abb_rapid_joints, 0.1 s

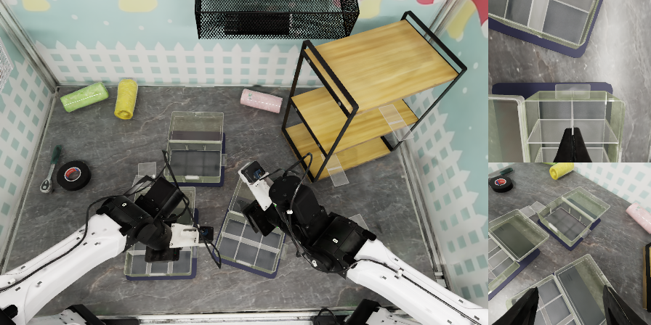R joints 45 69 52 -21 6 -1, 269 -55 205, 62 48 -62, 66 -75 8, 64. L joints -37 81 52 -51 13 53, 188 122 76, 1 -26 -97, -100 -1 -1, 1. Camera -5 -3 863, 47 -5 -88, -2 -100 4
T_ROB_R: MoveAbsJ [45.3,69.4,52.3,-21.2,6.1,-1.0], vmax, fine, tool0;
T_ROB_R: g_MoveTo 64.0;
T_ROB_L: MoveAbsJ [-37.3,81.1,51.9,-50.9,12.6,52.8], vmax, fine, tool0;
T_ROB_L: g_MoveTo 0.8;

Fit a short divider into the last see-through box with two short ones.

T_ROB_R: g_MoveTo 64.6;
T_ROB_L: MoveAbsJ [-37.1,81.0,51.5,-50.6,13.0,53.0], vmax, fine, tool0;
T_ROB_L: g_MoveTo 0.0;
